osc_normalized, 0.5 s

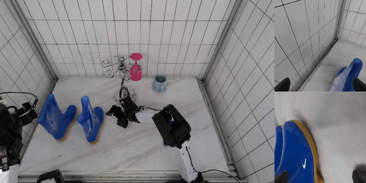R 366 87 50, 22 71 -67, -25 -63 -74, 92. L 205 418 373, 77 54 -34, 57 -82 0, 92. Camera -136 -57 886, 65 0 -76, 0 -100 0

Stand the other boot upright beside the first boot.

[-0.185, -0.192, 0.108, 0.003, -0.006, 0.000, -0.99, 0.000, 0.000, 0.000, 0.000, 0.000, 0.000, -1.00]
